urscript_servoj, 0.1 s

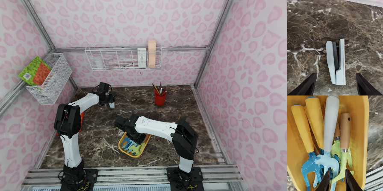R joints 62 101 79 -68 8 98, 173 -36 101, 13 -6 -99, -59 -81 -3, 28. L joints -14 118 89 -28 -8 -21, 510 202 82, 56 0 -83, 14 -99 10, 66. Camera -152 -79 873, 66 0 -75, -2 -100 -2
servoj([1.0814, 1.7607, 1.3821, -1.1889, 0.1480, 1.7082]) # right
rq_move(181) # right
servoj([-0.2490, 2.0627, 1.5559, -0.4803, -0.1420, -0.3708]) # left
rq_move(82) # left

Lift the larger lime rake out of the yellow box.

servoj([1.0860, 1.7672, 1.3704, -1.2088, 0.1360, 1.7213]) # right
rq_move(182) # right
servoj([-0.2159, 1.9007, 1.4129, -0.5173, 0.0286, -0.3859]) # left
rq_move(90) # left
